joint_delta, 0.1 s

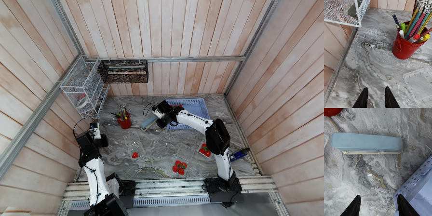R joints 43 120 99 -40 -1 -3, 383 46 115, 34 34 -88, 71 -70 1, 53. L joints 33 47 32 -23 19 13, 261 408 172, 80 13 -59, 16 -99 0, 26. Camera -125 51 900, 63 -2 -78, -3 -100 -1

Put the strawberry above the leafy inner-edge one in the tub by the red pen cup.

R417519548494539559501 L500500500500500500499
